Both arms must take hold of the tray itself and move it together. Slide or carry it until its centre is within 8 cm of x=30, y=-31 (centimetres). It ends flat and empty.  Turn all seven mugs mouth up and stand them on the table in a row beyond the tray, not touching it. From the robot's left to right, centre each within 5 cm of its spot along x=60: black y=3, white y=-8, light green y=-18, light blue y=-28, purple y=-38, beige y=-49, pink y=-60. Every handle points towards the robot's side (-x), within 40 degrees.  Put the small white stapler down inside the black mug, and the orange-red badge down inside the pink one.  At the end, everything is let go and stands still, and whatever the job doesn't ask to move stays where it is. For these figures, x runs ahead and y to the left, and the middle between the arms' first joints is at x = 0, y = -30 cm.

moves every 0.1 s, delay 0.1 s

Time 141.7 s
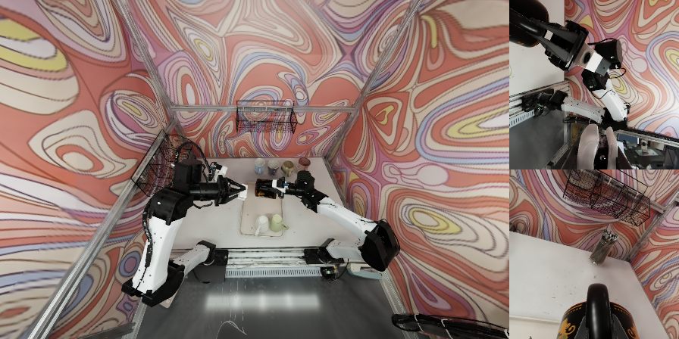C551 R515654341403514521513458590015 L494617312590536525535407510027

R503434476531493517490
R504435478528494516490
R505437480527495516490
R505438480526495516490
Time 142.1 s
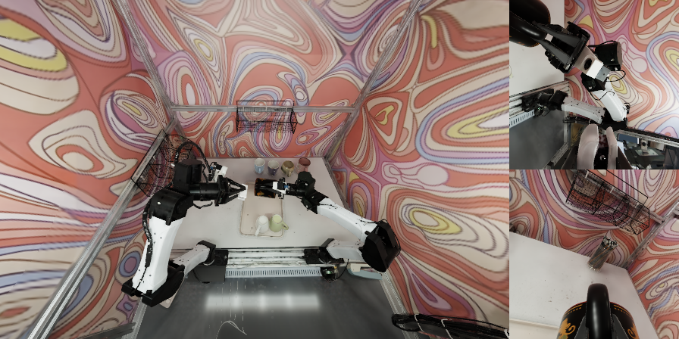C551 R515653340403511519512453588015 L494617312590536525535407510027

R505439480525495516490
R505439481524495515490
R504442483523495515490
R503451488520497513490
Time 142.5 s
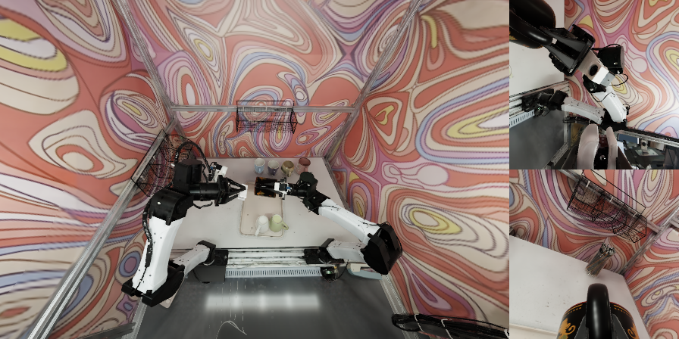C551 R516648337402507517511449585015 L494617312590536525535407510027

R501462494516499511490
R500473499512500508490
R501479502509501506490
R501483503507502505490
